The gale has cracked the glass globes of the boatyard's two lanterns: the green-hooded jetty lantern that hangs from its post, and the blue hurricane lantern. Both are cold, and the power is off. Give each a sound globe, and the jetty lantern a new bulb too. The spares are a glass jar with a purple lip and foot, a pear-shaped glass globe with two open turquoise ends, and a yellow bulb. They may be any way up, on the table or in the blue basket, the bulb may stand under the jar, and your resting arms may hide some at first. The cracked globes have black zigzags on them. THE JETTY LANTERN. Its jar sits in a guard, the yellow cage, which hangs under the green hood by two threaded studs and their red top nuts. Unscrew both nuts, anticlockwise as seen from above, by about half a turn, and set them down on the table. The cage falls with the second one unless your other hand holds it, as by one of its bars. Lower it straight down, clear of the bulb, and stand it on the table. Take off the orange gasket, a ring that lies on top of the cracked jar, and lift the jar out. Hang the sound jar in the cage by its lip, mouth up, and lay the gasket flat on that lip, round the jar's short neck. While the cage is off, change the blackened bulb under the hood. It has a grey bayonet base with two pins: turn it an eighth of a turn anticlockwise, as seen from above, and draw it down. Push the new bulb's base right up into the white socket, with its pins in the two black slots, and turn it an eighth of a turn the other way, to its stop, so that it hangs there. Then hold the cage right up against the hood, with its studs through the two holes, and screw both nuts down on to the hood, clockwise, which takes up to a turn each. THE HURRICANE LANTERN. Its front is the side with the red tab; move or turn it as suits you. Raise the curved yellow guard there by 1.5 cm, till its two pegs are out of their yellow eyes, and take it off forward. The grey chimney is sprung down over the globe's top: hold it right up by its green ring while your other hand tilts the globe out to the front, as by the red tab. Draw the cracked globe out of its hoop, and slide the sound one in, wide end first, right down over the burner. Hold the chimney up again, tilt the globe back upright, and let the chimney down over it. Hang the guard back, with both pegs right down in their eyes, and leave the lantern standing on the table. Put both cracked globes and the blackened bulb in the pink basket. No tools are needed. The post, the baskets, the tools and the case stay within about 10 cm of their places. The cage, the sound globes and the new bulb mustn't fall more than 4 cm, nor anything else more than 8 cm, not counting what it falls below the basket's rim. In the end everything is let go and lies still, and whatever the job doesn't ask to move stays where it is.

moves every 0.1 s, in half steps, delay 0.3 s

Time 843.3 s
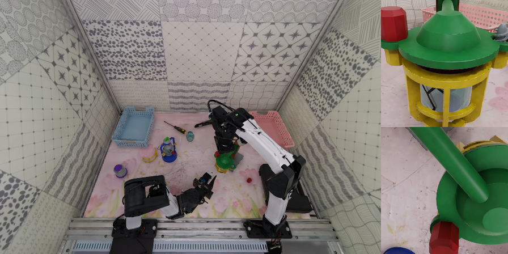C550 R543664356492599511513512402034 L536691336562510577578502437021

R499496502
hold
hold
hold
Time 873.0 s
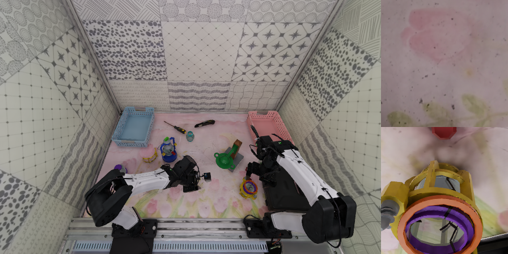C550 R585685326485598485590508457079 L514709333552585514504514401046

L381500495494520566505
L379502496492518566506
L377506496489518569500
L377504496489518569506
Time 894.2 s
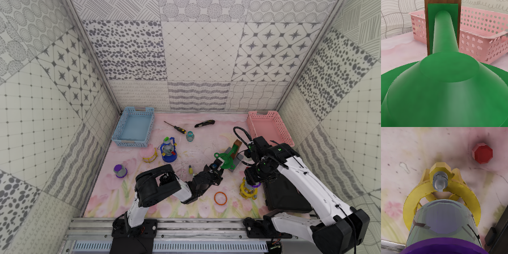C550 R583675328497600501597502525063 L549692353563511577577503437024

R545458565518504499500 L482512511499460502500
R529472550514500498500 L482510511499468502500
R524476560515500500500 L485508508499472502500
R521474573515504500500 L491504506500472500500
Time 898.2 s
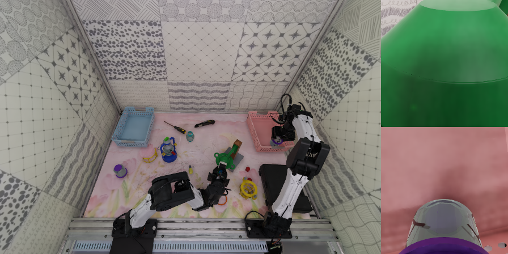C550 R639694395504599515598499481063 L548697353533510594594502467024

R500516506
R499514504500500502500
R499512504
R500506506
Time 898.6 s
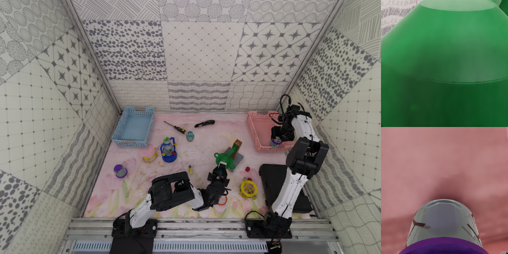C550 R639695396504599515598499481063 L548697353533510594594502467024

R500506506
R500506506
R500506506
R500506506
R499506504
R499506504
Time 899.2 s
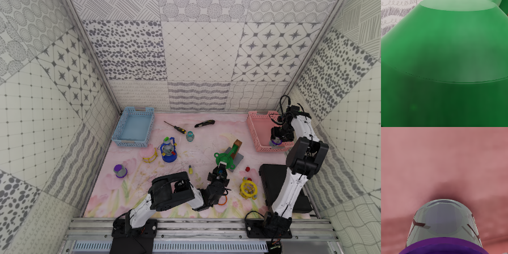C550 R639696396504599515598499481063 L548697353533510594594502467024

R499504502
hold
hold
hold
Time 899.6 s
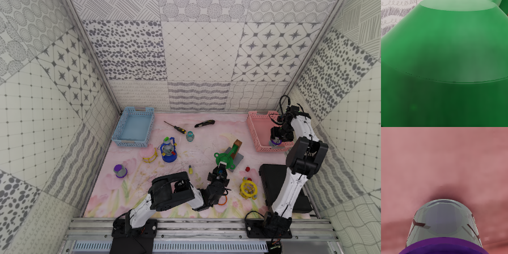C550 R639697396503599515598500481063 L548697353533510594594502467024

hold
R500498500500500500516 L497506495
R500498500500500500516 L492512492500498500500
R500498500500500500510 L482510463500500500500
L474506437500504500500
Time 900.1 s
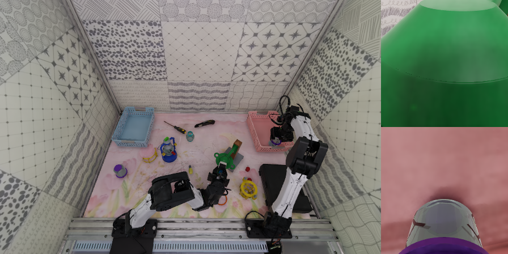C550 R639697396503599515598500481067 L548697353533510594594502467024

L470500429500506500500
R497476497 L468484438498510499500
R494456493 L465466453496514493500
R494436491502500501500 L460458457496518491500
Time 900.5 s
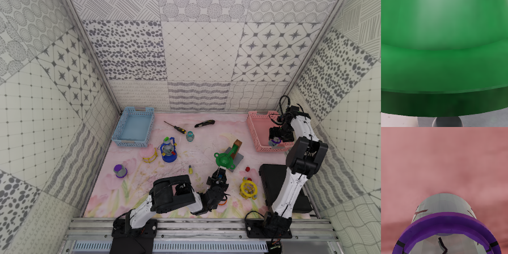C550 R639697396503599515598500481078 L547703344536513592593506463024

R490428486502498501500 L465468453494524493500
R468436463504490507500 L472476454493530496500
R448442443509480512500 L475476459491534496500
R437446431512476514500 L479476466491534496500
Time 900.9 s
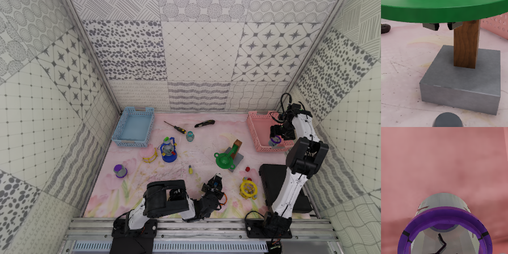C550 R639692397503599517598500481078 L541701337543516589590506456024

R434446436518470514495 L484480469491534498500
R435454446522468513495 L487488472490536501500
R433468449520468515500 L484492477490534502500
R431474447520466515500 L484492477490536502500
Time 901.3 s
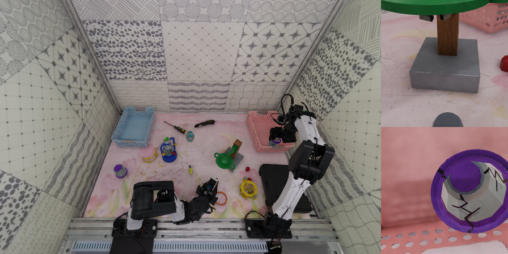C550 R631686387495598518599507489076 L537699331557519580581503442024

R429474448520466515500 L487492474490538502500
R431472447522466515500 L487494474491538504500
R428470446523466517495 L489496474491538504500
R426472445523464517495 L489496472491538504500
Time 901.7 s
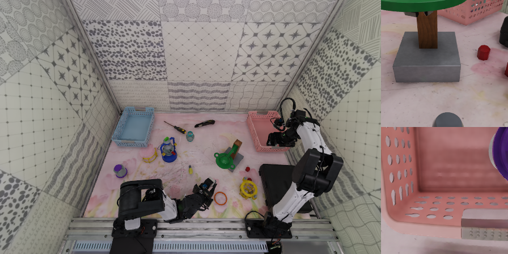C550 R622685377484596522599516504073 L535698328568524569571500430024

R424474443521464517494 L488498470491538506500
R423476441521464517493 L486498470493540506500
R422476437521464519494 L486498470493542504500
R423478439519464520500 L486500470493542504500
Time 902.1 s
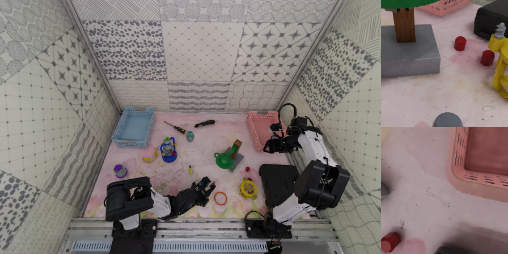C550 R613682367472592527595523519067 L534697326578528556559496419024

R421478440519464520500 L487500466491542504500
R417480434518464520500 L488496462493544504500
R419482432516464521500 L487494464493542504500
R418480428516464521495 L487496464493542504500
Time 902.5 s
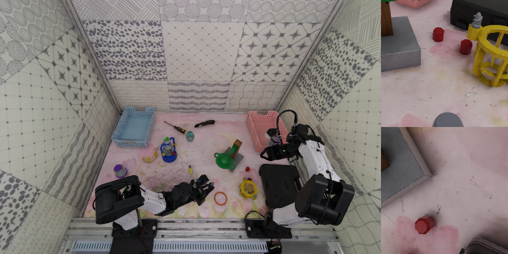C550 R604680359461587530590528535062 L533697324586532541545492411024

R415482427516464523495 L487494464492544502500
R417484424514464521495 L489488466494542500500
R415482425516462523500 L492480467493544498500
R413480425517462525500 L494474467493546496500
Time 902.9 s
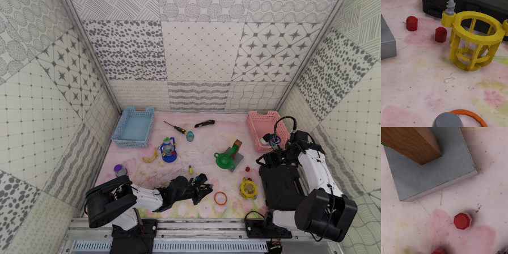C550 R594678350450581530581531550057 L531699321590536524530487406024

R418482428515464525500 L494474468495542495500
R424484437514468523500 L493474473499538494500
R432486445514470521500 L495472479503532495500
R435488448513472519500 L495470487504528493500
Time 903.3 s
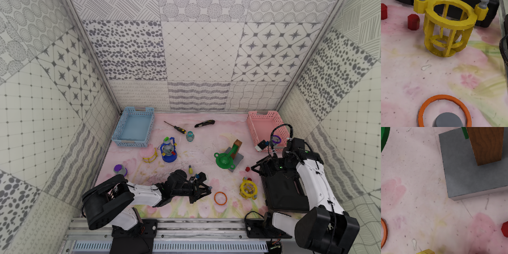C550 R584676341439574528569532565055 L530698319592538506514481403024

R438486450513472519500 L496468493506526492500
R437488454513474519500 L494474493506520492500
R438488458515474519500 L496480491505514495500
R439490462515474519500 L495486489503510495500
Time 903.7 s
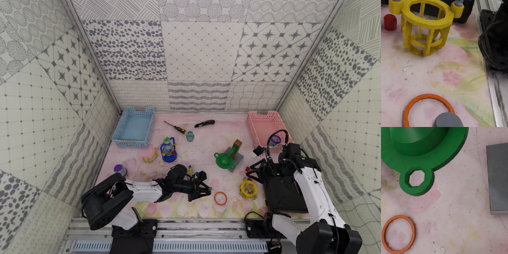C550 R576674335431568524557532576055 L530696318593537495502480402024

R442488465515476519500 L496486493503508495500
R430490462516472523500 L497484495505506495500
R419492457515468525500 L497484497505506495500
R431492464512472522500 L498484499505504495500
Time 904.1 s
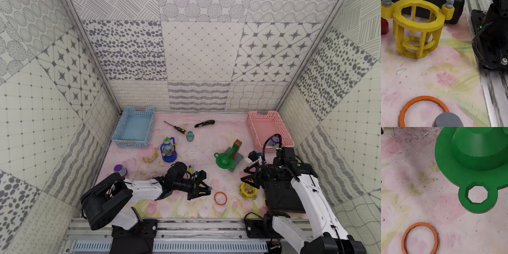C550 R567673330424562519545528585055 L530695317593537491498480402023

R433492472512474522495 L498486500503502497500
R437492481512476522495 L500488500
R436496477512476522490 L500494500
R455492485511484518491
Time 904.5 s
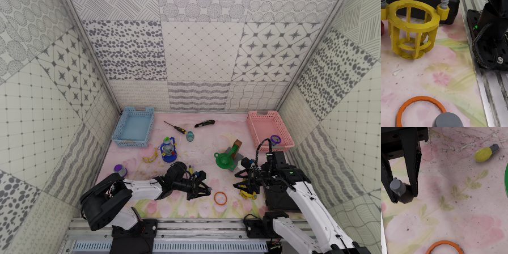C550 R557674324417555510529526592053 L530694317593535489496481402023

R462492487508488516490
R468494488505488513490
R469498483503486512490
R473500482502488510492
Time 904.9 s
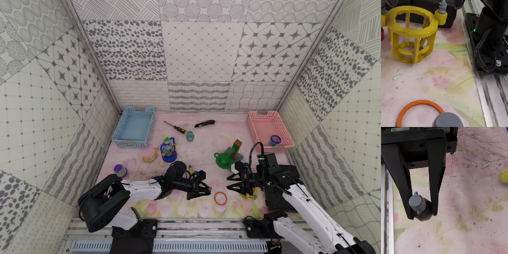C550 R549675322413549504518523596040 L530693317593535489496482402023

R477504481500488508500
R479504481500490508500
R479504483500490506500
R479506483500490506500
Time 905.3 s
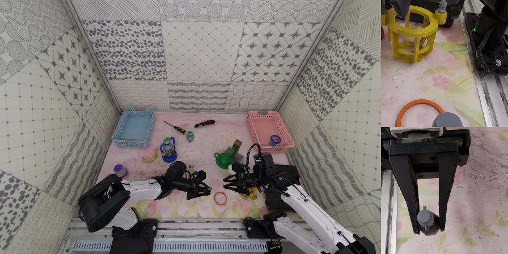C550 R545675321411546500512522597028 L530693317593535489496482402023

R484504486500492506500
R491504488499494504500
R495502489499496504500
R495502489499496504500
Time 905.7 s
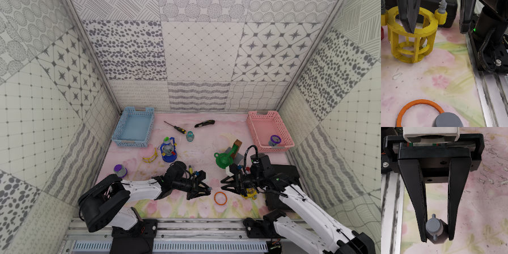C550 R543675320411545497508522597028 L530693317593535489496482402023

R495500487499496504500
R495502487499494504500
R497500488
R498496492
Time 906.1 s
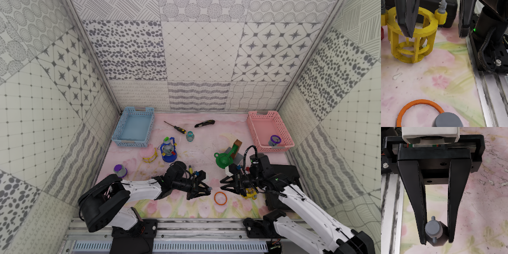C550 R543676320411545497508522597028 L530693317593535489496482402023

R499498494
hold
hold
hold
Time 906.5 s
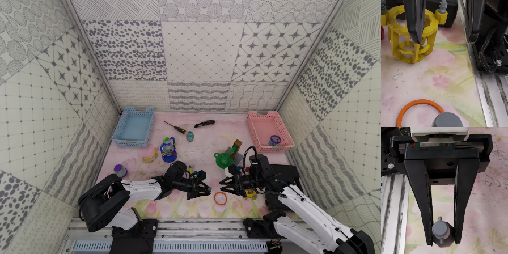C550 R542676319410543495506523597028 L530693317593535490496482402023

hold
R486502510506500500500
R473504515515500502500
R463510516515500502500
R462516520513502501500
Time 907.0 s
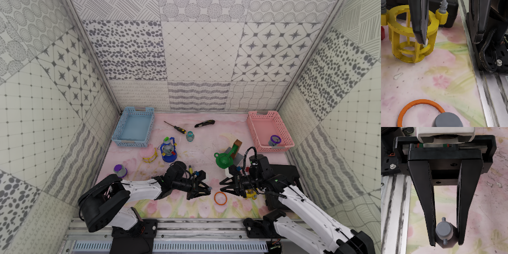C550 R542676318410543495505522597028 L530693317593535490496482402023

R473512523508506500500
R477510524508508500500
R479510524508508498500
R478512520506506499500
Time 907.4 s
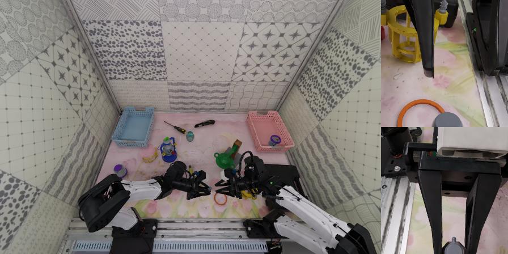C550 R536677317409541492499517598028 L530693317593535490496482402023

R485512520503508497500
R489512515501508498500
R491512513499508496500
R490516509497506495500
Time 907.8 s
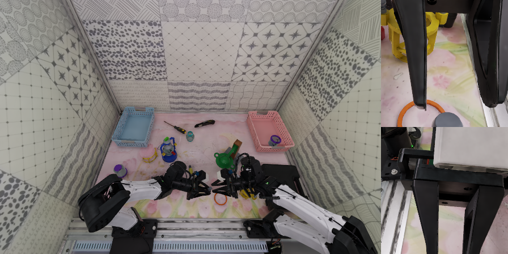C550 R533678318409540492498515599028 L530693317593535490496482402023

R487518507497506495500
R492516508497506495500
R495514512499508496500
R500510515499508496500
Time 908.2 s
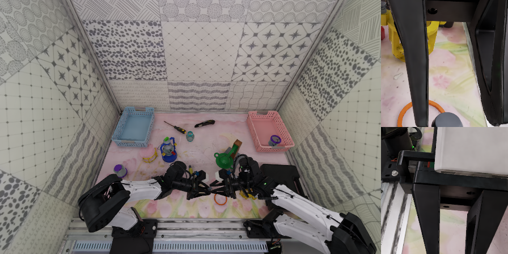C550 R531679317409540491497516599028 L530693317593535490496482402023

R500510515501508496500
R500508515501508496500
R500508515501508496495
R501508512501506496495
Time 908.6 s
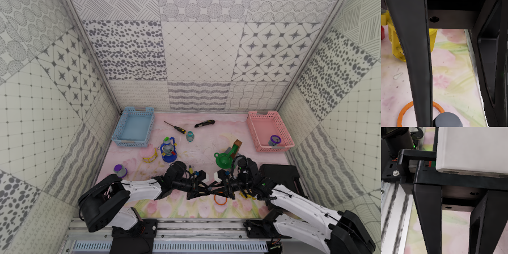C550 R531680317409540490497517598028 L530693317593535490496482402023

R500506508499504496490
R501502504500502498490
R500500502500500500490
R500498500500500500492
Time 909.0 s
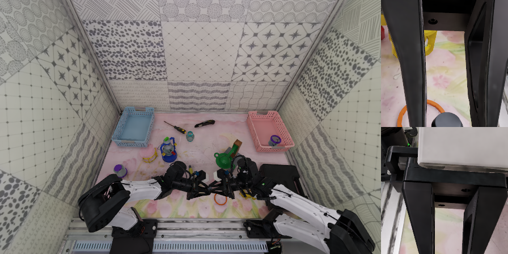C550 R531681318409541493500517599021 L530693317593535490496482402023

R500498500500500500493
R500496500500500500494
R500496500500500500495
R500496500500500500505
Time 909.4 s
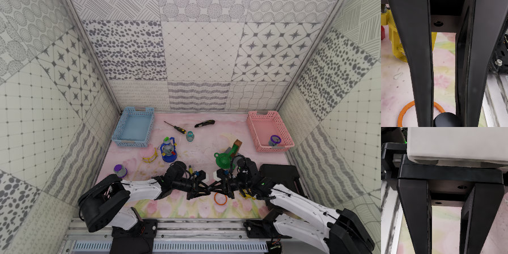C550 R531681318409542493501517599013 L530693317593535490496482402023

hold
hold
hold
hold
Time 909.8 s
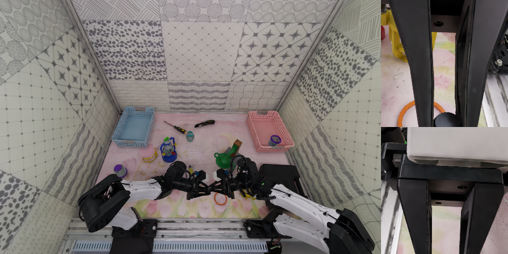C550 R531681318409542493501517599013 L530693317593535490496482402023

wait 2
L500500500500502500517
L500500500500500500517
L500500500500502500511
R499494502
R497494503
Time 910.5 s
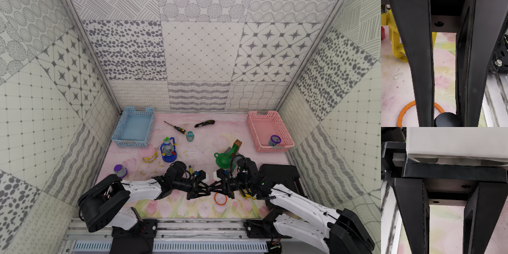C550 R531681318410543493501518598013 L530693317593535490496482402039

R497496503
R497496503
R499496502
R499496502 L470496497496502501500
L443492494491504504500
L434490492489504505500
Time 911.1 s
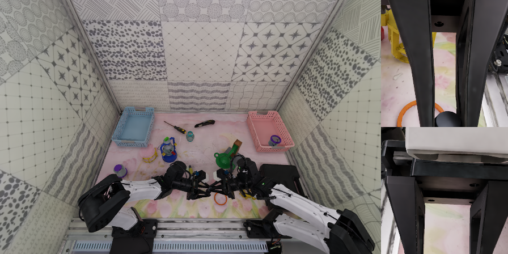C550 R531681318410543493501518598013 L530693317593535489495482402039

R521496495496498499500 L433496488490506509500
R545492489489498499500 L433506486489506513500
R568486491488502495500 L432512493490504519500
R578484490486506495500 L435508496493504520500
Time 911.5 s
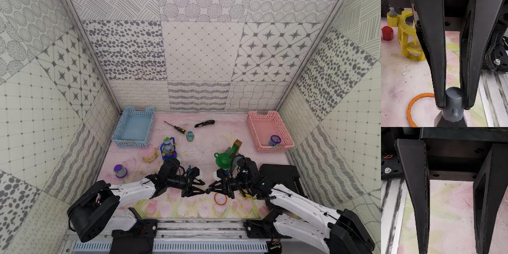C550 R531681318410542493501517598013 L522689319594534490497481402039

R582488489485508491500 L440506501495504522500
R586494488483510490500 L439508503498502523500
R583496495485512489500 L437510497496504526505
R581496500491512490500 L439510495496504526505
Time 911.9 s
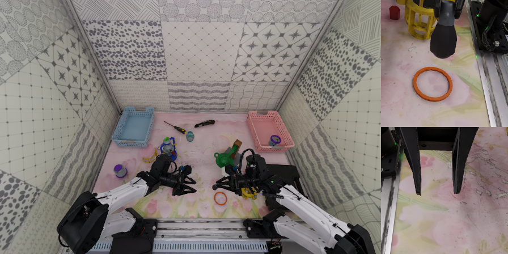C550 R542676322410543502510517598013 L511690321591542492501479402039

R555498490492506494500 L452508491495506522500
R554502494488506495500 L452510490495504522500
R558502502484510496500 L450512492495504522500
R568498516484514496500 L446512497494502524500
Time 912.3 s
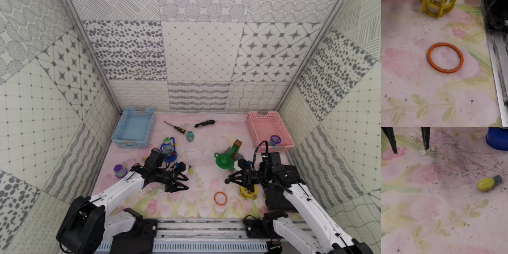C550 R556673328414549515525515596013 L502690324586550493504481402043

R563498521484516496500 L443506504498502523505
R558500524484514496500 L444504508499504521505
R557500529486518495500 L443502510501504520500
R542506518486512495500 L457504503498506517500
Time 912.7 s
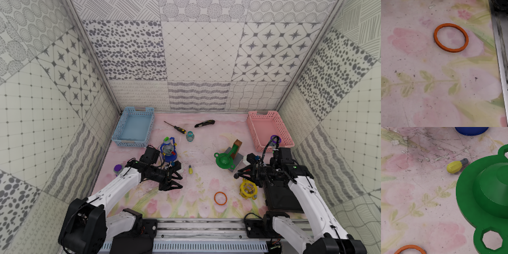C550 R567671334419554522535515592013 L494689326582557494506482402045

R541512523484514496500 L448506499497506521500
R541512533482518494500 L434508500494504526500
R552512549482524494500 L420508508493500531500
R540512537484520496500 L438508499492502525500
